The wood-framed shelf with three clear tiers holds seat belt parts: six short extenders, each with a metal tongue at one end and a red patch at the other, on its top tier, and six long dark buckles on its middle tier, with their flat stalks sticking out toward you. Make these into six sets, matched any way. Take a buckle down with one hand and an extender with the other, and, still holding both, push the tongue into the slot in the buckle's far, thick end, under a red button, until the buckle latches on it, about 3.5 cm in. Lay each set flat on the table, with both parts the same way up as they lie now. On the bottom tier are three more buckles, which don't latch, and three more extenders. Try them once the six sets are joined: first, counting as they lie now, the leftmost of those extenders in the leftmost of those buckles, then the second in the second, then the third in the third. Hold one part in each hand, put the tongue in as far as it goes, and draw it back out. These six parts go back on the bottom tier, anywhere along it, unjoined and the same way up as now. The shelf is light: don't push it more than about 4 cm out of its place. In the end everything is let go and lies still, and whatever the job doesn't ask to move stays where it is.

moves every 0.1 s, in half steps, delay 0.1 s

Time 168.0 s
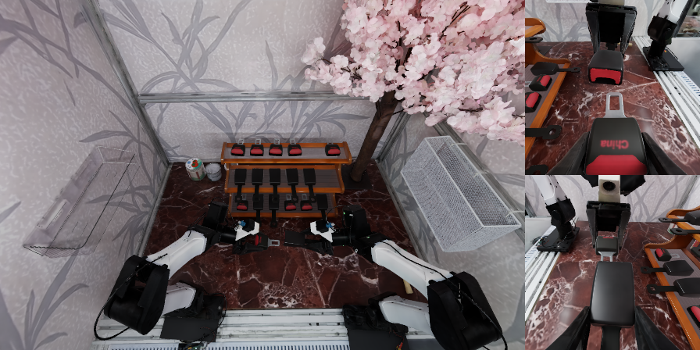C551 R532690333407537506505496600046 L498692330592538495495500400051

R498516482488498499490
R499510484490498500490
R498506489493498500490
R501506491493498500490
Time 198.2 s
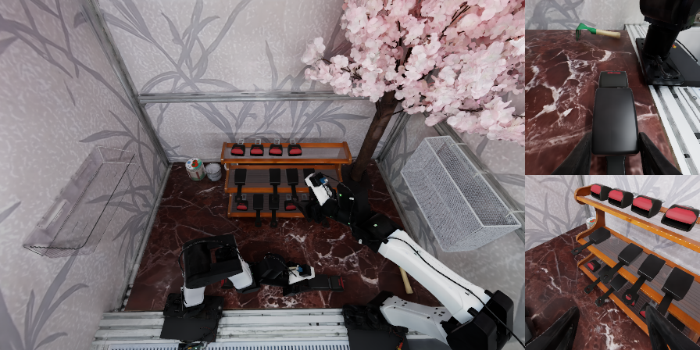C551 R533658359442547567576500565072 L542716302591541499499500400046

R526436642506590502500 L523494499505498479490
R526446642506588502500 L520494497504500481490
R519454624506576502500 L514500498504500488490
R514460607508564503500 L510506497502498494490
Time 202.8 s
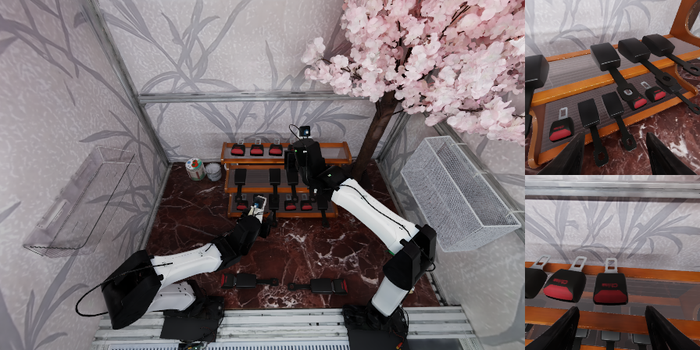C551 R532645394492544590600500508072 L497682361531537588594503466061

L389478595496454502500
L403486580496468502500
L428492552496478502500
L451496534499486502500
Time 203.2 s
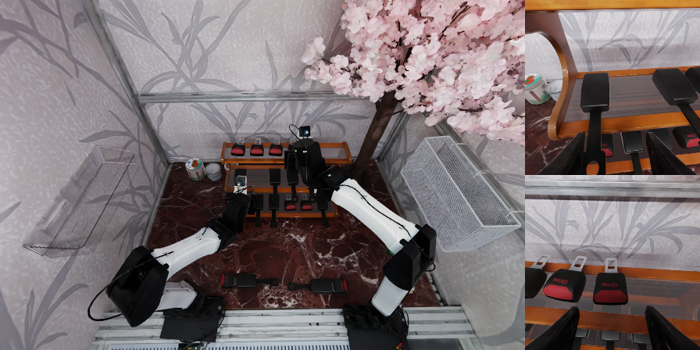C551 R532645394492544590600500508072 L478678378506536593600502493061

L481500513
L494500505
L497496500
L497494500
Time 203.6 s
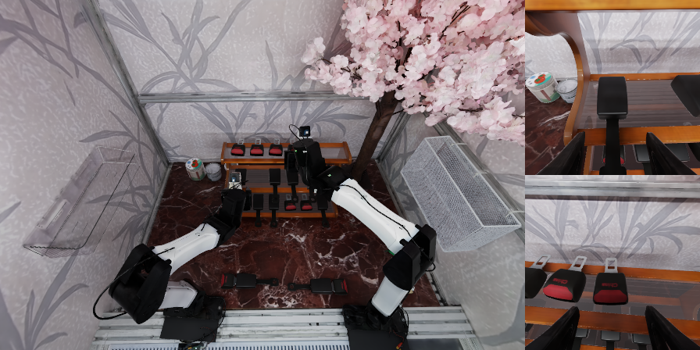C551 R532645394492544590600500508072 L474678381502537593600502497061

L497494500
L497494500
L499494502
L500494500
L500494500
hold
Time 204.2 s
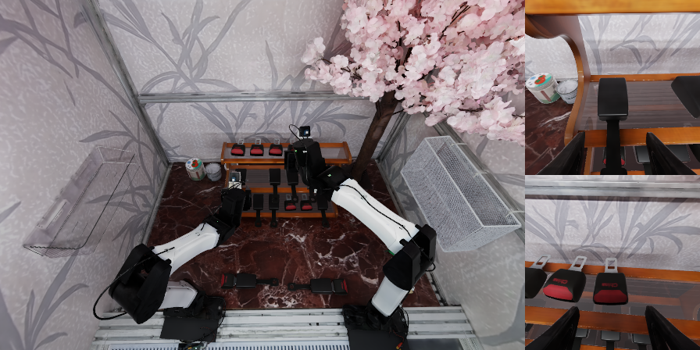C551 R532645394492544590600500508072 L474678381502536593600503497061

hold
hold
hold
hold
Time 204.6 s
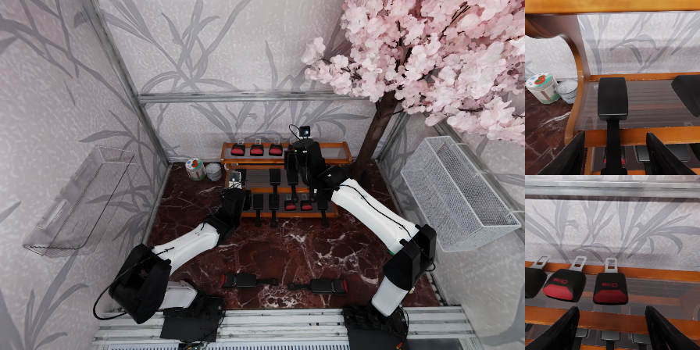C551 R532645394492544589600500508072 L474678381502537593600503497061

hold
hold
hold
hold
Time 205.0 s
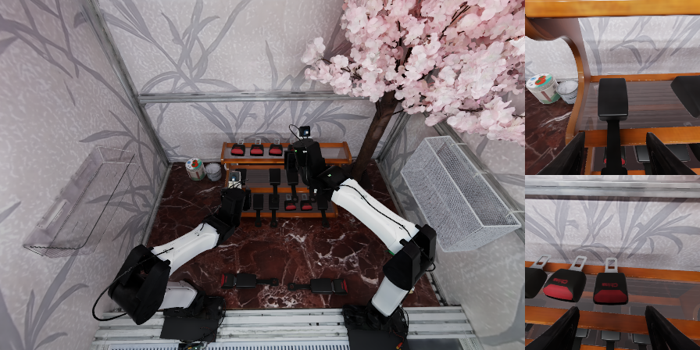C551 R532645394492544589600500508072 L474677381502537593600503497061

hold
R496506519506500502500 L504498522505502496500
R492510539511500505500 L508494543510504493500
R489524553509500504500 L507506562509502494500
R488536565 L511522567505504496500
R495540558500500500500 L506530554500502500500
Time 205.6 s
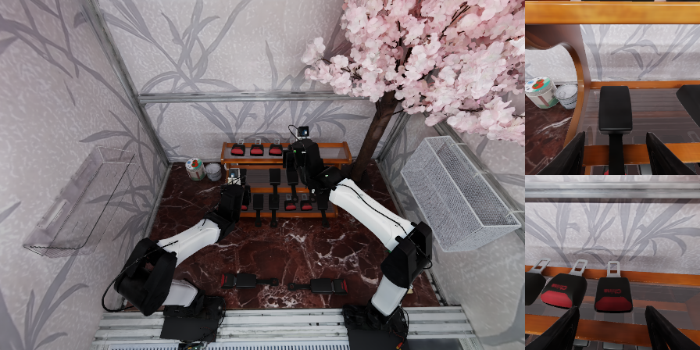C551 R530648398492542590600502509072 L474678387502535594600501497061

R500532544498500499500 L502532538499500502500
R497506528 L505520521
R495494516 L506512512
R493494513 L507506507
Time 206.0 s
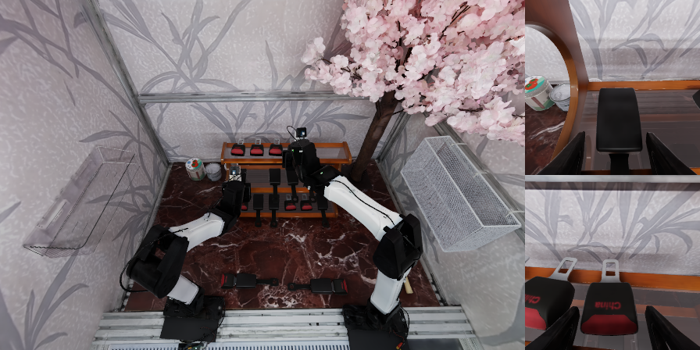C551 R531654404492544590600501508072 L473682392501537593600502498061

R495494511 L505504506
R495494511 L505506506
R495494511 L504506505
R496494509 L503504502
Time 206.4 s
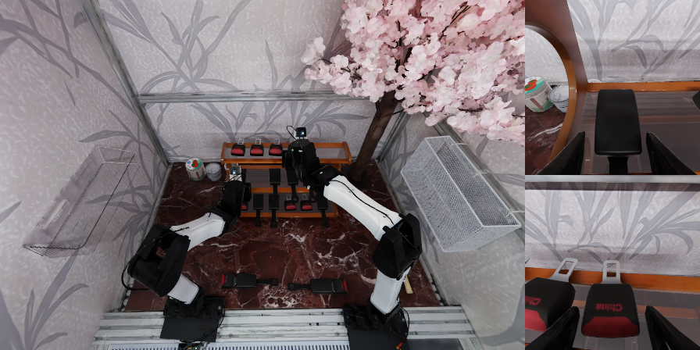C551 R531654404492544590600501508072 L473682393501536593600502498061

R498494506
R502494504
R502494501
R502494501
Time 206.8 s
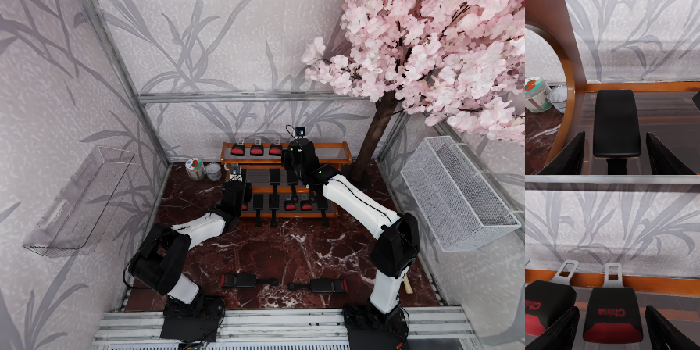C551 R530654405492543590600501509072 L474682393502536593600502498061

R500494500
R500496500
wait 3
R500500500500500500460 L500502500498500499460
R500500500500500500460 L500502500498500499460
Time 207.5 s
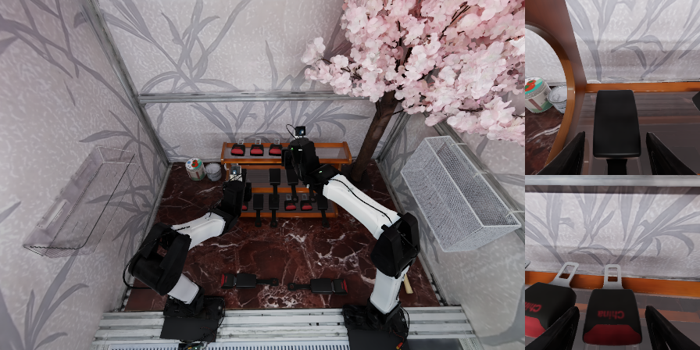C551 R530653405492543590600501508062 L474682393502535593600502497054

R500500500500500500460 L500504500498500499460
R500500500500500500460 L500504500498500499460
R500500500500502500460 L500504500498500499460
R500500500500502500460
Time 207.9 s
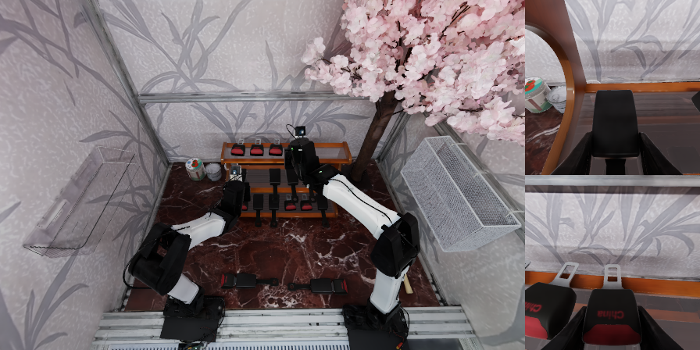C551 R530653405492543590600501509051 L474682393502535593600502497046

R504488491498502499490 L496496492493498503490
R509478484496504495490 L491486486488498506490
R510460455498502496490 L491466454488500506490
R510444431 L491444424490500507490
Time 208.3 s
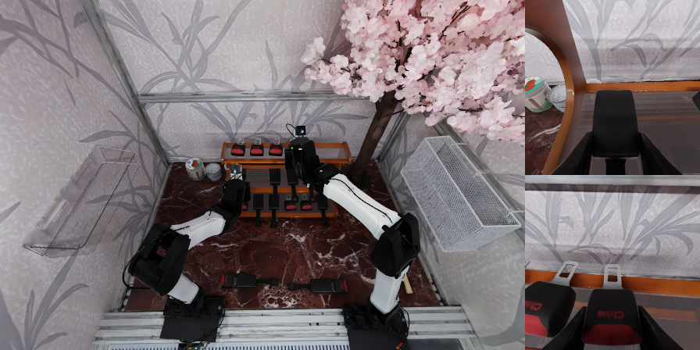C551 R531653405493544589600500508051 L474682393501539592600503497046

R500442391505484504490 L519436395497524500490
R492434361510464510490 L551442379502544497490
R496454339510438510490 L571480368504570495490
R492464341513418512490 L587512363503588500490
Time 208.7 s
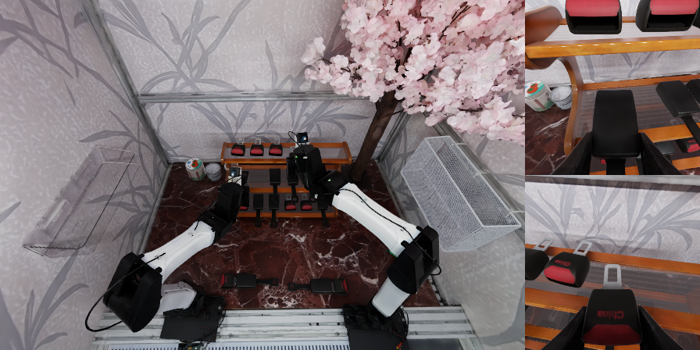C551 R531650389484546587598499518051 L478671378515538592599501484046

R491498345513406509490 L582530369503598500490
R492520351511400508490 L577528376506602499490
R498550363513400507490 L566524385510604497490
R498566366514398508490 L553524390511602495490
